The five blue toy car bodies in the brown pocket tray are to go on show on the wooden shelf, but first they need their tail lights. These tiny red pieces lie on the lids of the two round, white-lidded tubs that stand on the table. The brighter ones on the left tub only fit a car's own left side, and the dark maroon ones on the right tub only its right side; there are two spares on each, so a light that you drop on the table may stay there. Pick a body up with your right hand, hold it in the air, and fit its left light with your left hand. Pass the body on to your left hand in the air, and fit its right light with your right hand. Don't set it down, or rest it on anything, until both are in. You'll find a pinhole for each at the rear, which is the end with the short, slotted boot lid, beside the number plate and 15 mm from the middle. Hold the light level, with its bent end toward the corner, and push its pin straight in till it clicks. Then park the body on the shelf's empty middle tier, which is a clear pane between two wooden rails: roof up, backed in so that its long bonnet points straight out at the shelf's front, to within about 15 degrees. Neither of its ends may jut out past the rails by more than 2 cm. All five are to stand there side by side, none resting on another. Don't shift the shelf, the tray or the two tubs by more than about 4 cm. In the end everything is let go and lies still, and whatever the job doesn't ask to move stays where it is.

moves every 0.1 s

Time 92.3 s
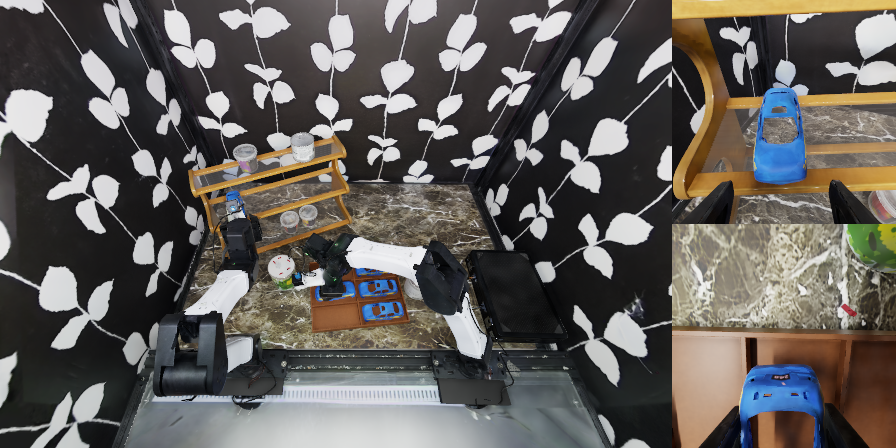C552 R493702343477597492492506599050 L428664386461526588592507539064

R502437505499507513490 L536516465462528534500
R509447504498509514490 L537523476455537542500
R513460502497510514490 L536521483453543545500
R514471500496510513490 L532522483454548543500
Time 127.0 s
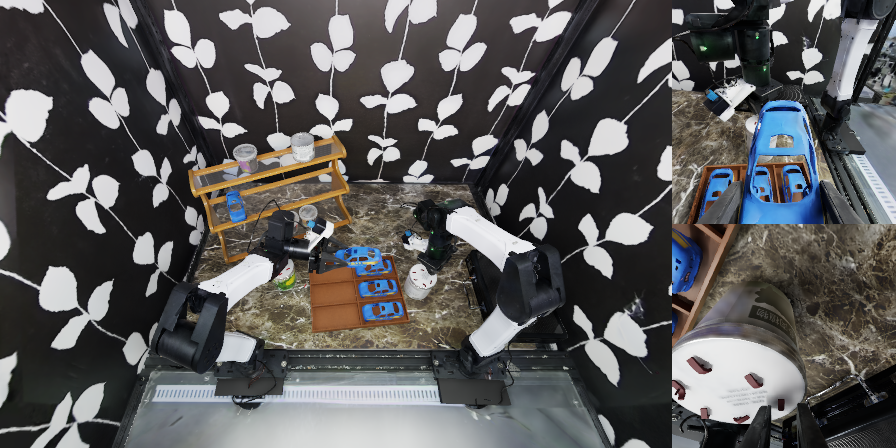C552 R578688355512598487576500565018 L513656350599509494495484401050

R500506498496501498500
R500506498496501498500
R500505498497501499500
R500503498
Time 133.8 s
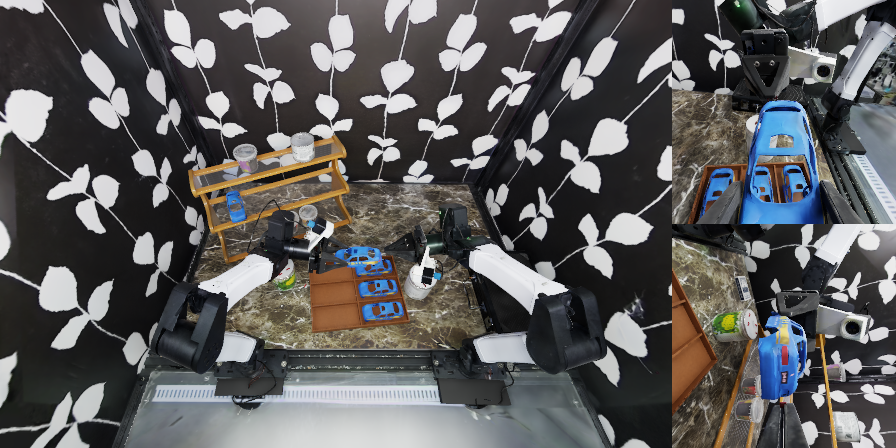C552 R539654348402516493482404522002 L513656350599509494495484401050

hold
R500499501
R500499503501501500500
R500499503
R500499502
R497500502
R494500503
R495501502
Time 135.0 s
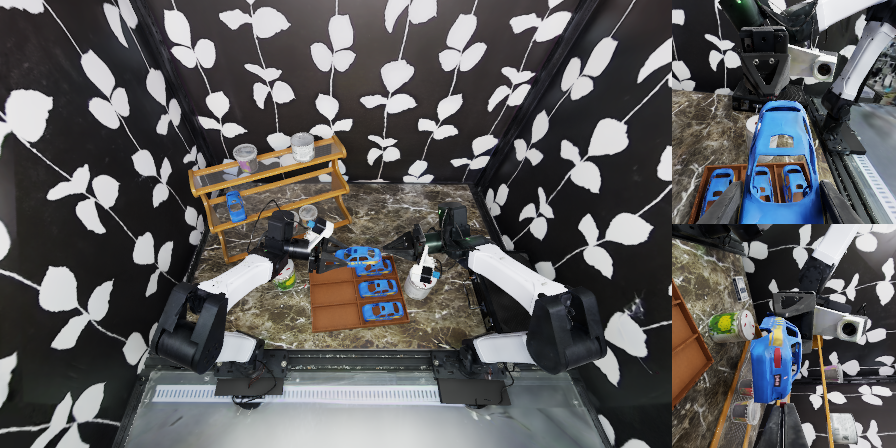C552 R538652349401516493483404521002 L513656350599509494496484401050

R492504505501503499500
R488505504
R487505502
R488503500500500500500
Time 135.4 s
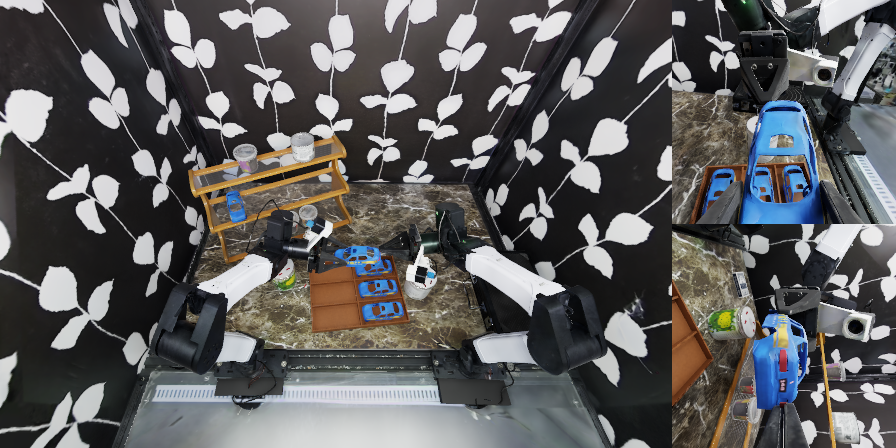C552 R535653349402517495482404521002 L512655350599509494496484401050

R491504500
R495504499 L501502500
R498504499 L501502500
R498504498 L501502500
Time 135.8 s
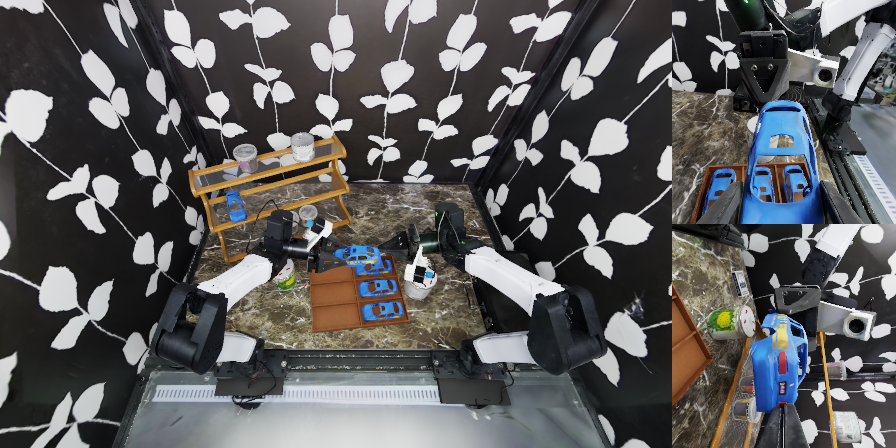C552 R535653350402517496482404522002 L512655350599509494496484401050

R497504498 L501502500
R497504498
R497504498
R497504498
R497504498
R498504498
R498503499
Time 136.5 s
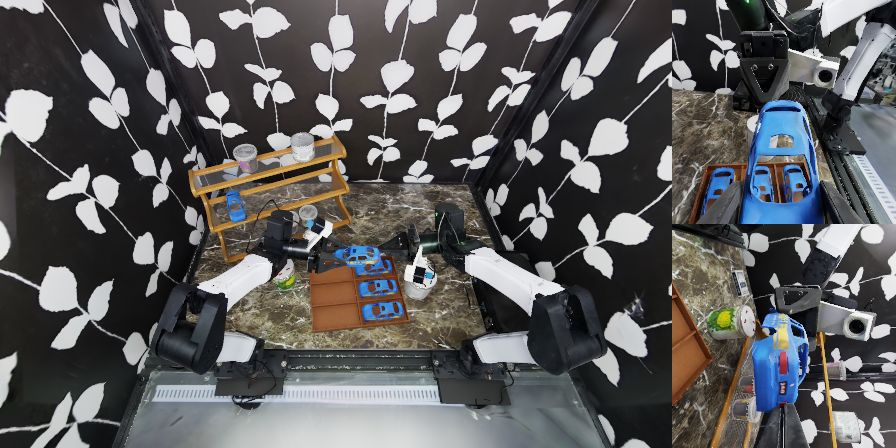C552 R535654349402517496483404521002 L512656350599509494496484401050

R498503499
R498502499
R498502499
R498502499
R498502499
R498502499
R498501499
R498501499
R498501499
R498501499
R499502498500498500522
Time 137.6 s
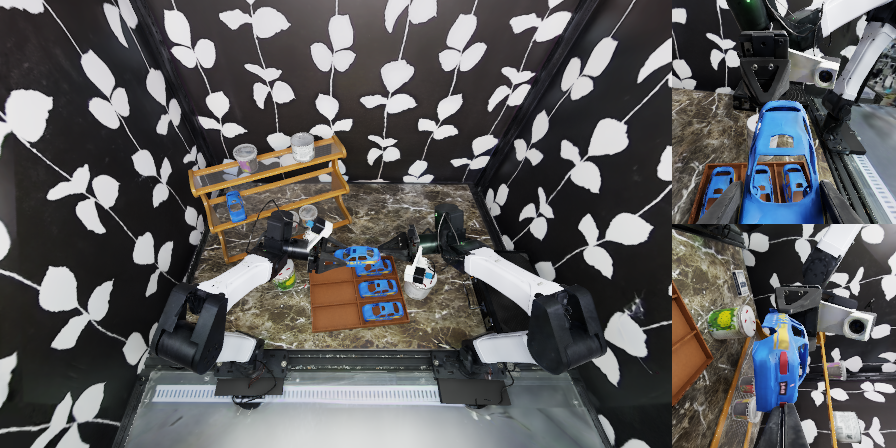C552 R535654350401517496483404521006 L512656350599509495496483402050

R499503498500498500522
R502504498499498499513 L501497501
R504506497 L500492502504501499490
R510505496497499500500 L500492501504501499490
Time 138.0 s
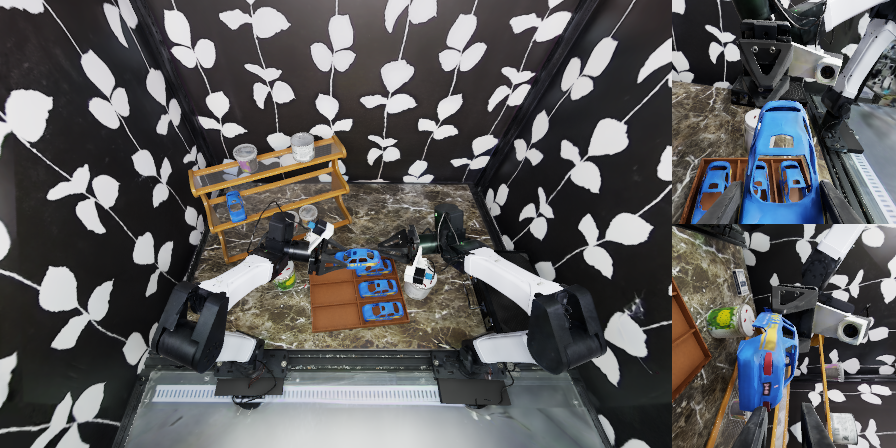C552 R535654349402517496483403518023 L513658350599511494497480402050

R515503497496499501500 L500492502504501498490
R515500498496499502500 L499491503504501498490
R513499498496499502500 L498491504503500498490
R511500500496500501500 L498492503503500498490
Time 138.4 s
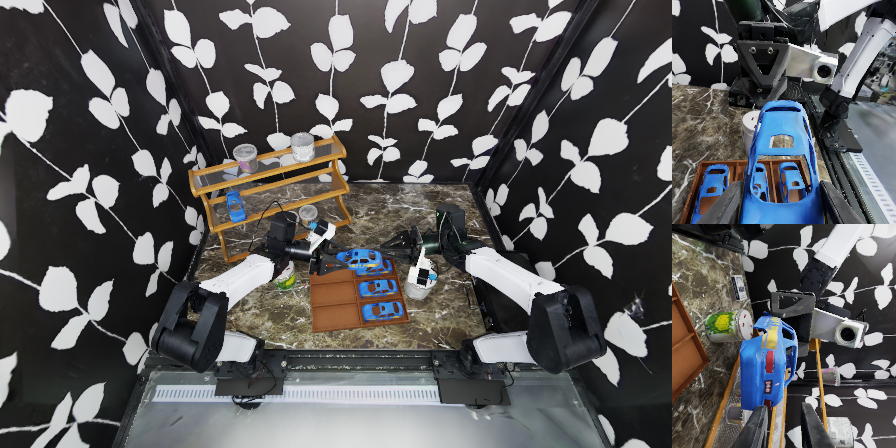C552 R536654348401514493485403517023 L514657349599511493495482402050

R509502500496501500500 L497494503
R508502501496502499500 L497495502
R508502501496502499500 L498497500
R508502502496502499500 L499502496
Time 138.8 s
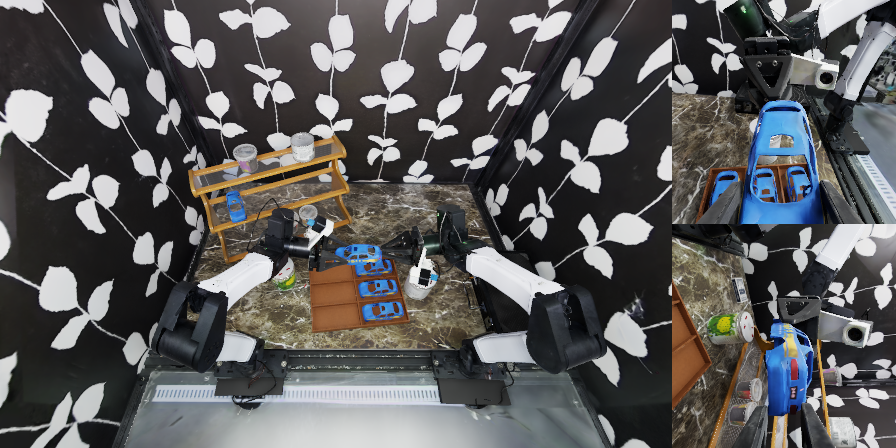C552 R537654348401514492484403519023 L513654351599509494496487401050

R506500502497502500500 L500505495497501501490
R504499501 L500505496496500501490
R502498500 L500505496496500501490
R501498500 L499505497497500501490
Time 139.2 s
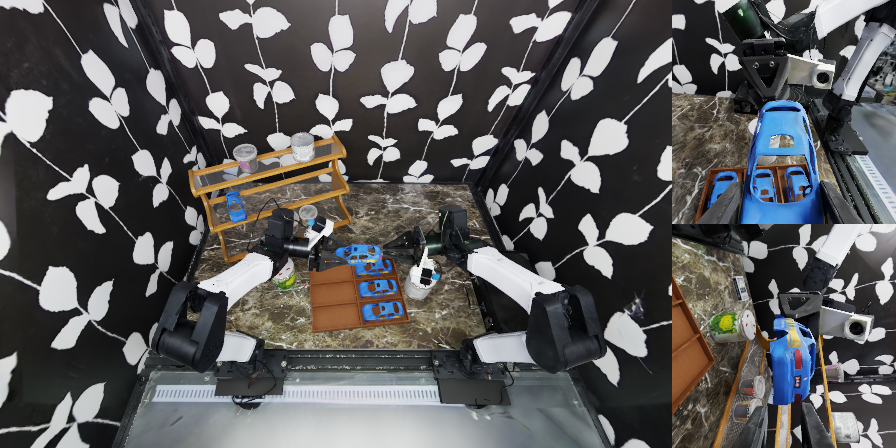C552 R538654348401514493484404521023 L513654351599509494495486401050

L499505497497500501490
L499505497
L500504497
L500502499
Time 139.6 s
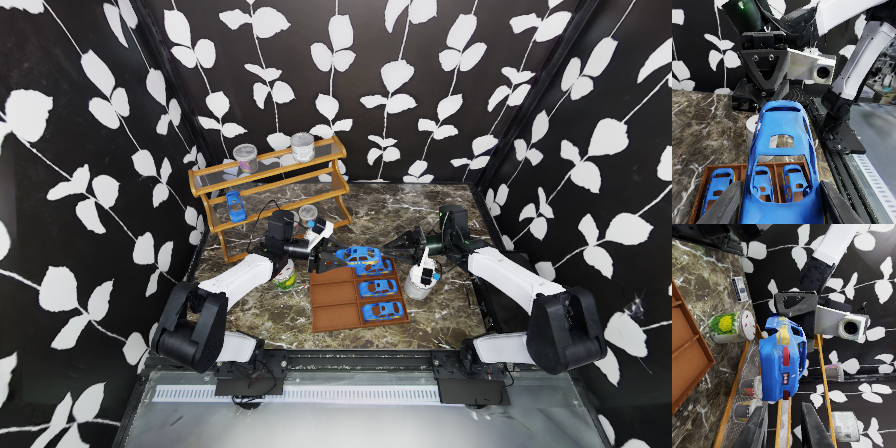C552 R538654348401514493485404522023 L513656350599509494495484401050

hold
hold
hold
hold
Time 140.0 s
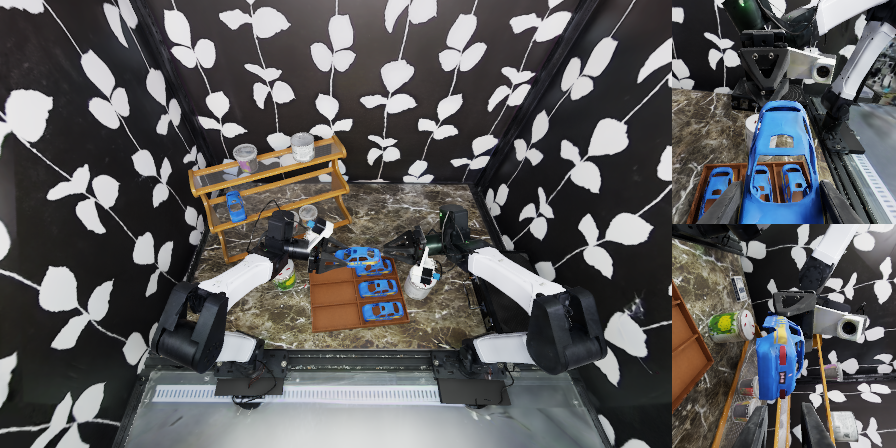C552 R538654348401514493485404522023 L513656350599509494495483402050

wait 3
R502501498500499500500
R505501496
R513498498500500502500
R519494500500501504500
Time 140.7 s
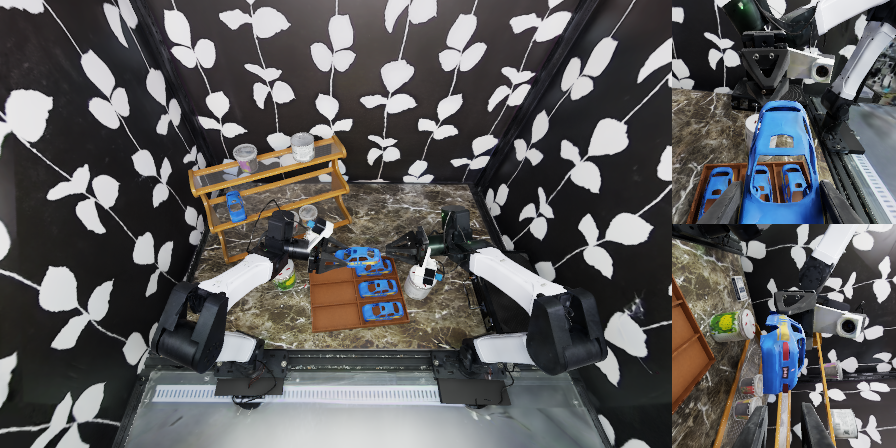C552 R541654349401513494486403522023 L513656350599509494495483402050

R522502507492506500500 L499503515501490504490
R520511511483510496500 L497506528502481507490
R511526517470515488500 L488508550503465511490
R503536523461518482500 L479508566505452513490
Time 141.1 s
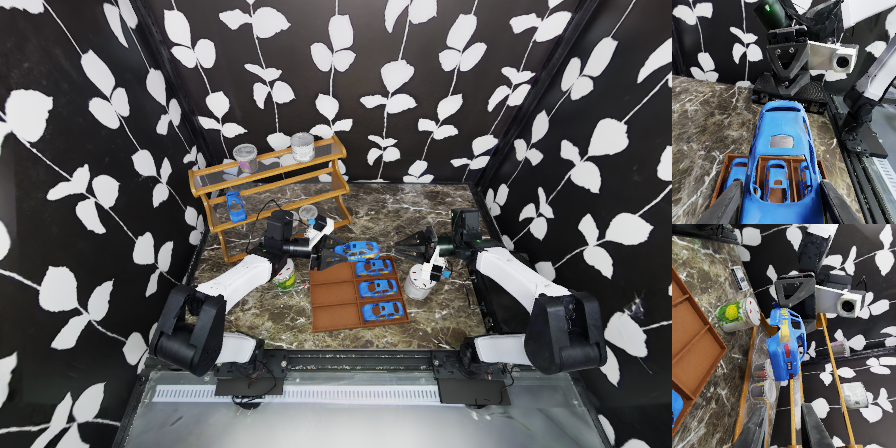C552 R547656352401517503486409538023 L511657357598515511513485402050

R497547529452521474500 L460504579505439513490
R495555530447523468500 L445501585506431511490
R495558525447524463500 L430495580506427508490
R498559521449526460500 L421489573507425504490
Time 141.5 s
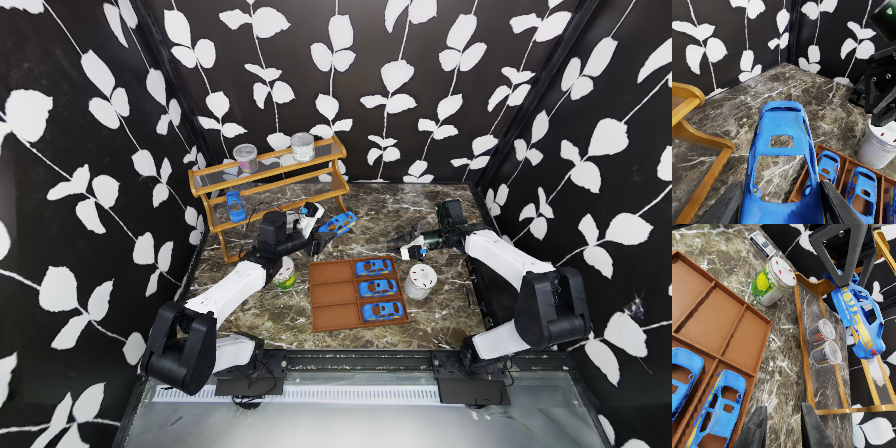C552 R543668362411546507476441577023 L497658377572525565568493427050

R505559515454527458534 L410489560506425502490
R510558511458527456534 L402491549504425501490
R517557506463525456517 L394495533503426502490
R521555502468524455500 L388498521502426503490
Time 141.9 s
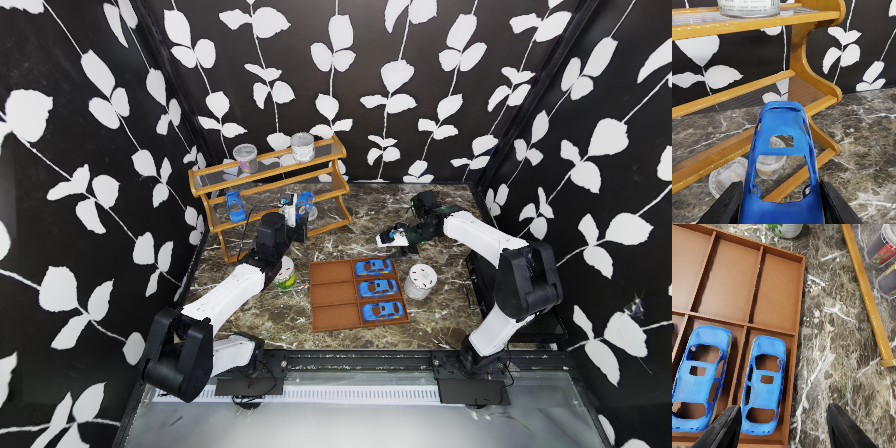C552 R541682369436577501482483597057 L471658390515527595599497485050

R519550500475519461500 L398498517502436503490
R515544499481514466500 L409498518502446503490
R511534498487509476500 L431498527503463502490
R508526498492505484500 L450498532504476502490
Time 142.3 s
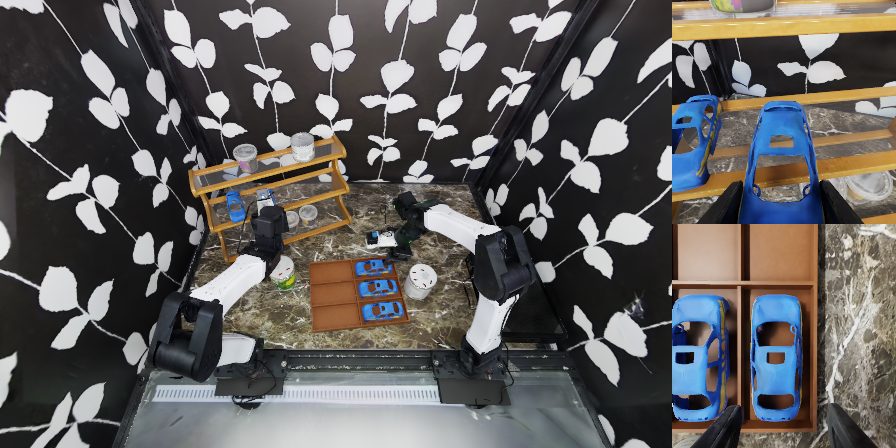C552 R543695371460591494493504600057 L448661395469529591595502531050

R507518496495502490500 L466498532505486501490
R505515497497500493500 L475496531506491501490
R503514496497499495500 L481492526507494501490
R502515495496499495500 L485489523507496501490
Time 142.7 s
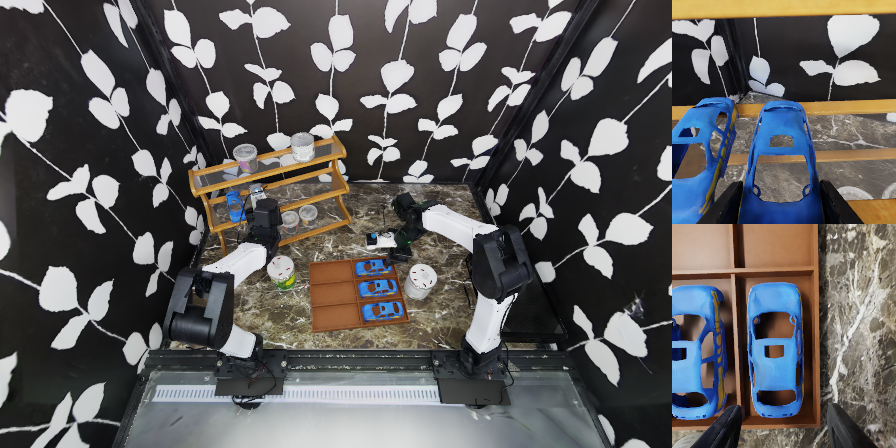C552 R544696371463593494496505600057 L440665403462531587592503539050

R502515495496499496500 L490488518506497501490
R502515494496499496500 L492487514506497501490
R502514494497499496500 L495488510505498501490
R502513494497498496500 L495489508505497501490
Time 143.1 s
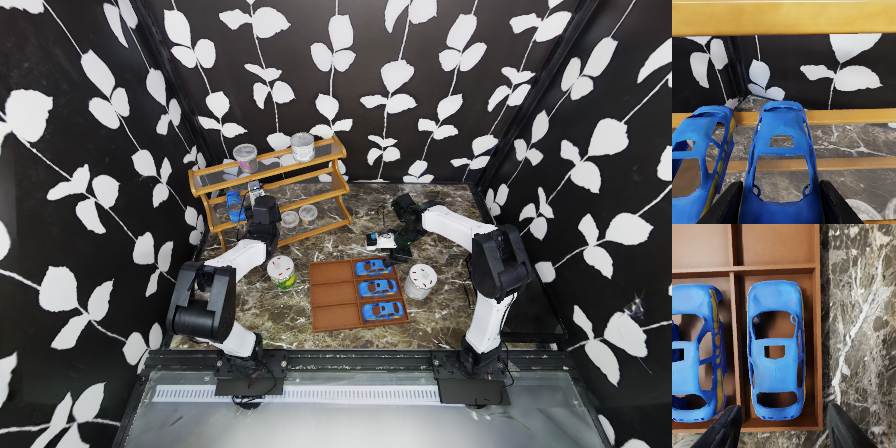C552 R544697371463593494496505600057 L439665405462530588592502539050

R501512495497498496500 L495490507505497502490
R501510496497498496500 L494490507505497502490
R501509496497498496500 L494490506504497502490
R501505497498499497500 L494491505504497501490
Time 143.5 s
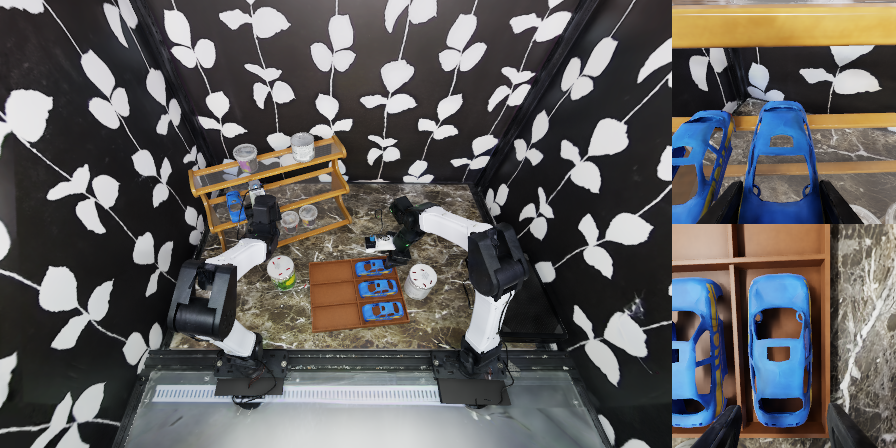C552 R544700370465593491496508600057 L439664407462528588592501540050

R501500498 L495492502503497501490
R500498499 L496496501502498501490
R500498500 L497500500
R499497501 L499501500
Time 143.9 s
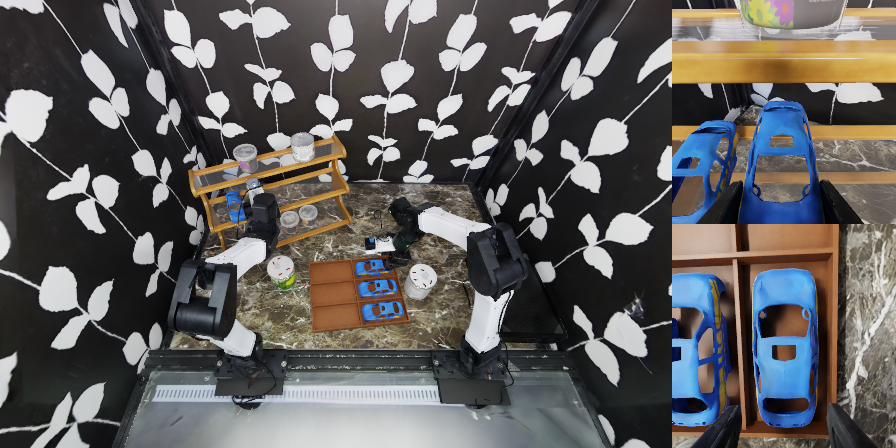C552 R544701369467594490496509600057 L438662407460525588591501541050

R499497502 L500502499
R499498502
L501502499
hold
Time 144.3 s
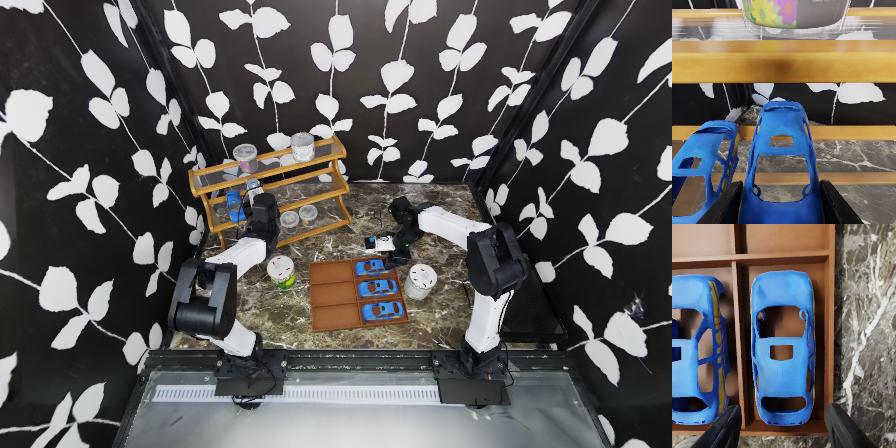C552 R544700370467594491496508600057 L438662407459525588591501542050

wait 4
R499503501 L501503500
R499505501501499501500 L501505501501500500490
R499510501 L501510501
R499515501 L501515501
R500519499 L500519499
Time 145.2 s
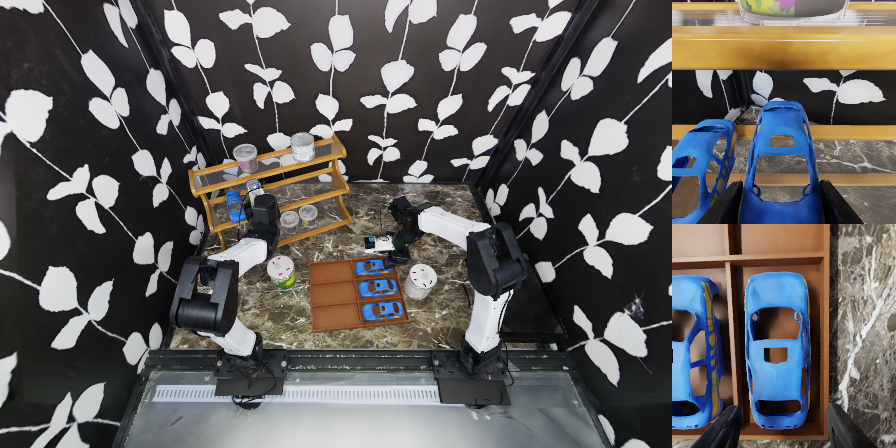C552 R544701371466594492496507600057 L438664408459524588591501542050

R501522497 L499519498499500500490
R501519497 L499514498
R501517498 L500510498
R501514498 L500507498
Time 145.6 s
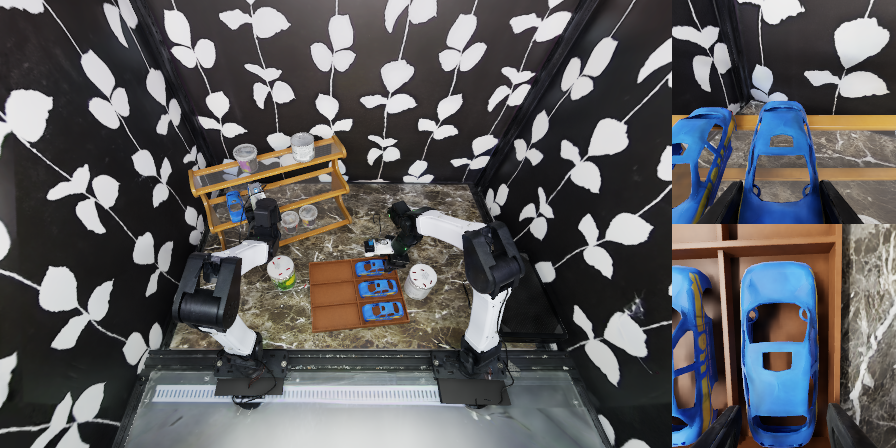C552 R544705370466594491496507600057 L438667408459525588591501542050

R501512498 L500506498
R501509497 L500506498
R501508497 L500506498
R501507497 L500506498
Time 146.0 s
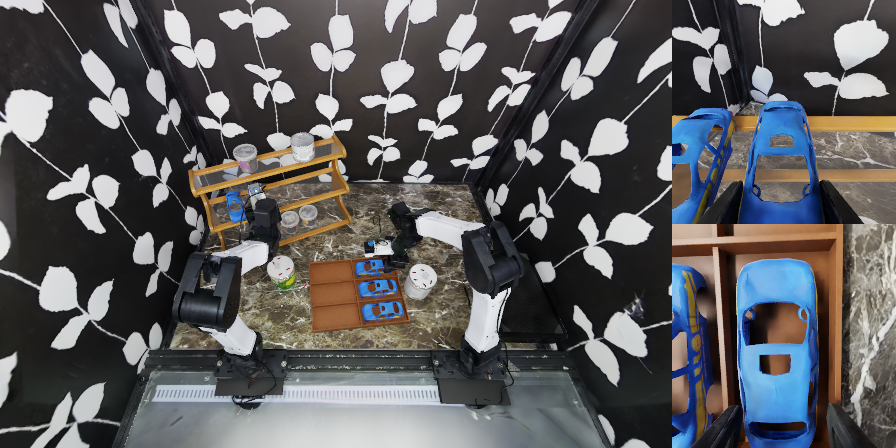C552 R544706370466594492496507600057 L438667408459524588591501542050

R501507497 L500507498
R501507497 L500506499
R501506497 L501504499
R500503498
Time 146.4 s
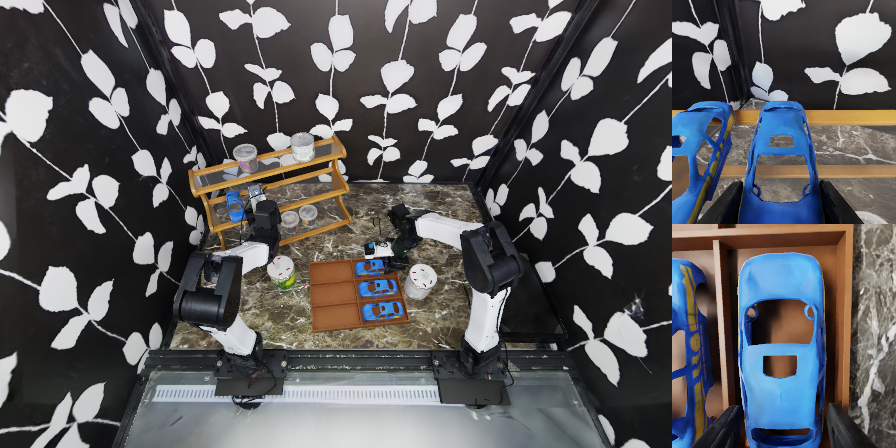C552 R544708370467594491495507600057 L438669407459525588591501542050

hold
hold
hold
hold
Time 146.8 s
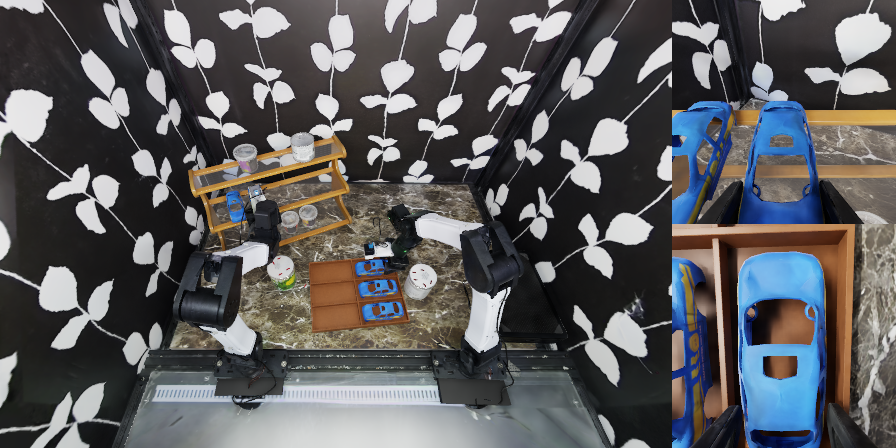C552 R544708370466594492495507600057 L438669407459525588591501542050

R500500499499501500460 L500499500499500500515
R500500499499501500460 L500500500499500500515
R500500499499501500460 L500500500499500500514
R500500499499500500460
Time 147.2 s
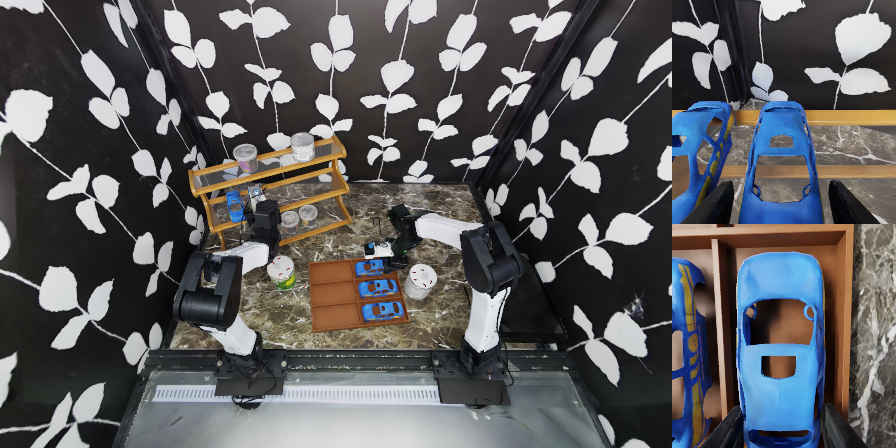C552 R544708370466594492495507600050 L438669407459525588591501542063

R500500499499500500460
hold
R501498497498501500490 L500500498
R502496496497501499490 L500500495499499500500
R502490495497500499490 L503498489498498500500
R502484495497500499490 L504496483
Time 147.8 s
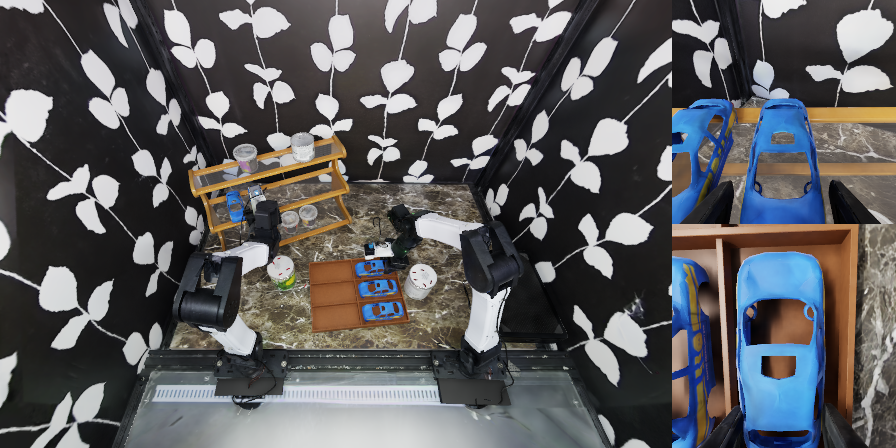C552 R545708369467594490495509599050 L438669406459526587591502542064

R502475496497500499490 L507494474
R501468499 L508496467498497501500
R499457499498505500490 L511503458493498503500
R499449497496509500490 L513509452488499506500
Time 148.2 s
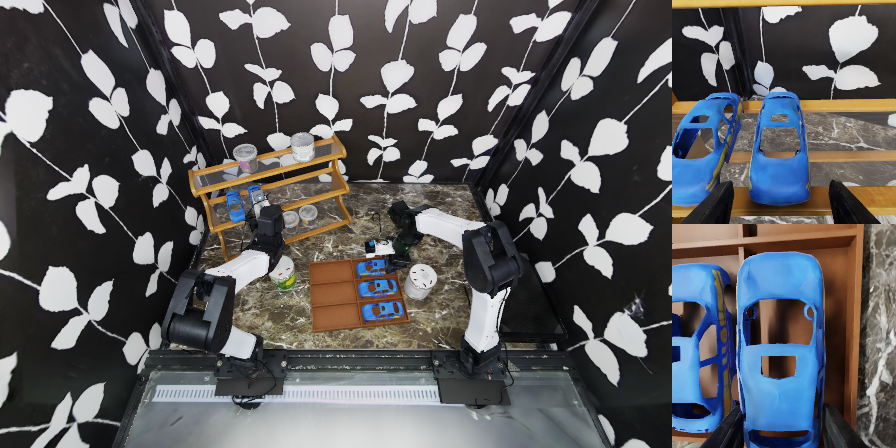C552 R545703368469594485497515599050 L443665397459526588591503541064

R491443496488528501490 L519515452475509514500
R484441494481545502490 L522521455464517522500
R480453488473557500490 L520526462455524527500
R478465481467562498490 L519526468451529529500
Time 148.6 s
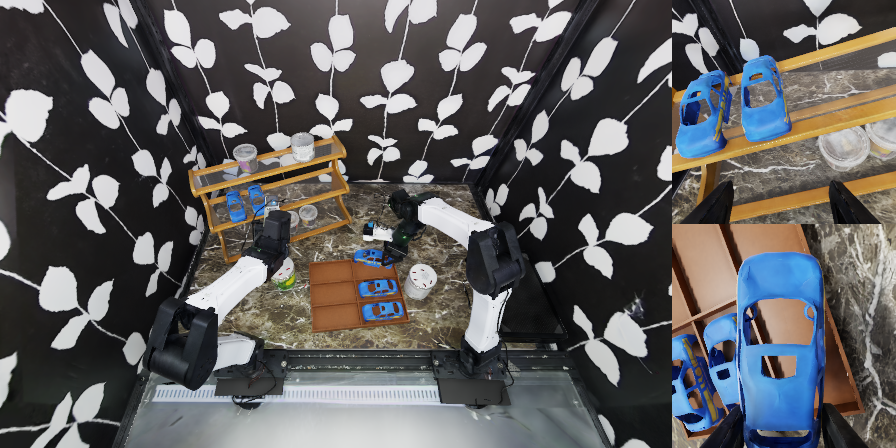C552 R542692368463591481535533588050 L451666387467543584593528522064

R478471479463564495490 L517526466448533527500
R477471482462565494490 L517528459446535525500
R476469486461564492490 L517535448443538521500
R476470487460563491490 L516539437440540519500
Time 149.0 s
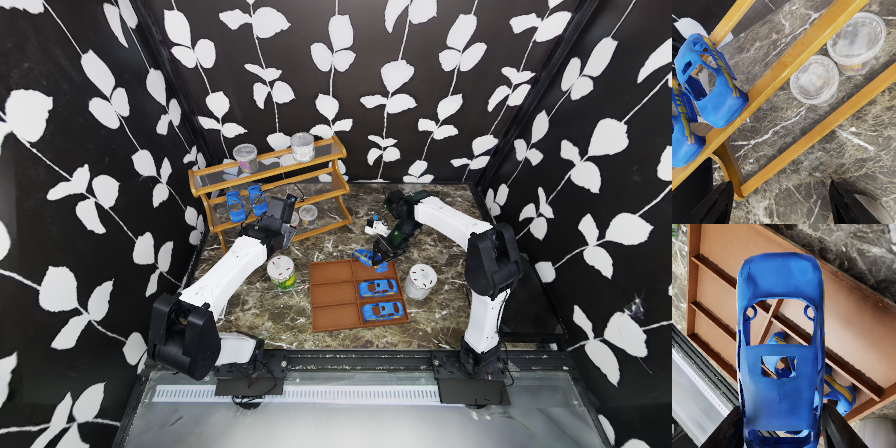C552 R537688363456585472578552535050 L457669381478572566584548475064

R476471486459560490490 L514541425437541515500
R476474485458558488490 L512540418435541512500
R478477486462549489490 L510534422441535507460
R480480489467541490490 L508526428448530504460
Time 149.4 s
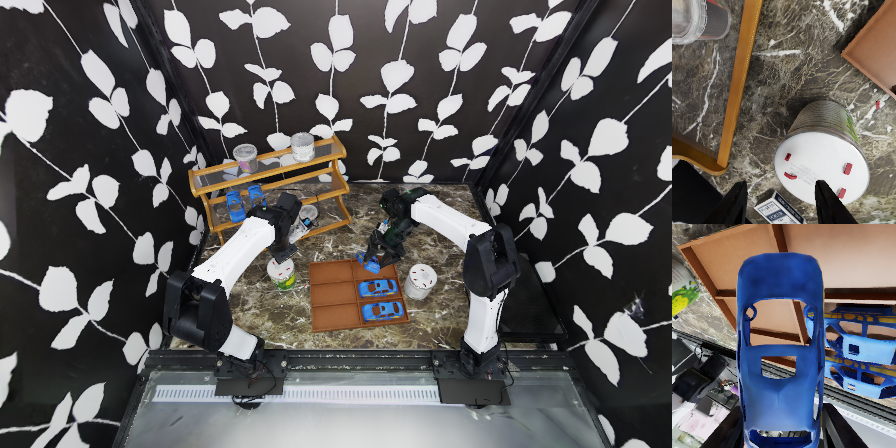C552 R532683358449579466585543471050 L462681365485596525561529426035

R486484494478527493490 L505518448463520501472
R491488498488516496490 L503514465476512500492
R494490500495508498490 L501510477485506500500
R496492501498504499490 L501508483490503500500
